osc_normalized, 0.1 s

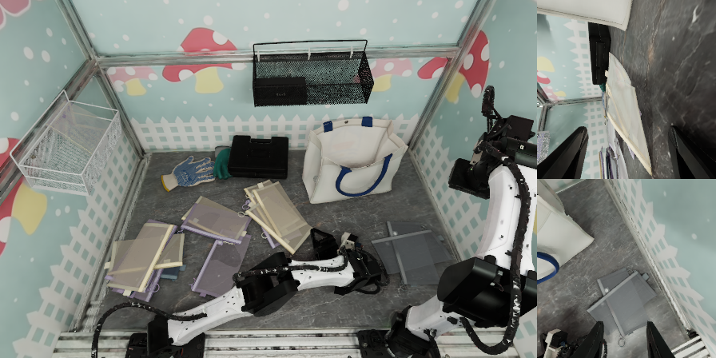R 306 -464 304, 43 -22 -88, -46 -89 0, 37. L 298 -119 42, 89 34 -29, -23 -19 -95, 69. Camera -150 27 886, 64 0 -77, -1 -100 -1

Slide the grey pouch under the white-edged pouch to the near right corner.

[0.000, 0.000, 0.000, 0.000, 0.000, 0.000, 0.21, 0.000, 0.000, 0.000, -0.003, 0.000, -0.007, -0.52]
